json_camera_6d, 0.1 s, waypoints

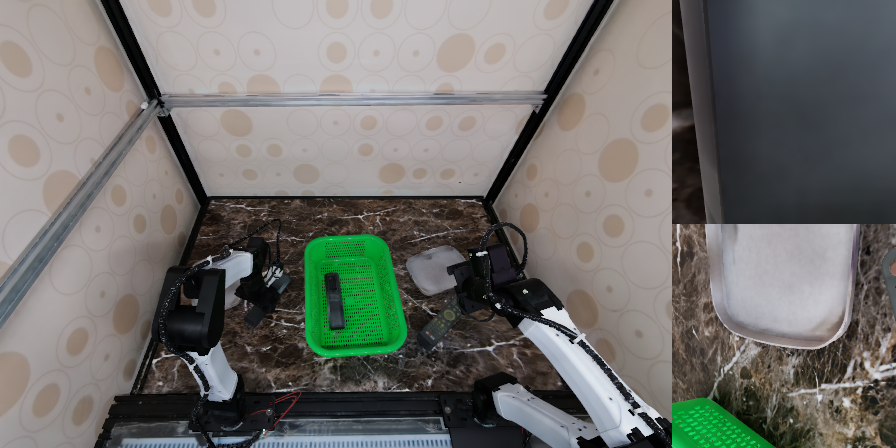R 309 154 778, -5 8 100, 30 95 -6, 72. L -227 242 926, -2 64 77, 87 38 -30, 76. Camera 881, 1 -65 -76
{"right": {"position": [0.309, 0.154, 0.778], "rotation": [0.953, -0.293, 0.072, 0.298, 0.953, -0.063], "gripper": 0.072}, "left": {"position": [-0.227, 0.242, 0.926], "rotation": [0.486, -0.664, 0.568, 0.874, 0.383, -0.300], "gripper": 0.076}}

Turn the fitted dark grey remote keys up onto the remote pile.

{"right": {"position": [0.308, 0.152, 0.778], "rotation": [0.952, -0.297, 0.072, 0.301, 0.952, -0.059], "gripper": 0.072}, "left": {"position": [-0.226, 0.246, 0.927], "rotation": [0.487, -0.661, 0.571, 0.873, 0.381, -0.304], "gripper": 0.077}}
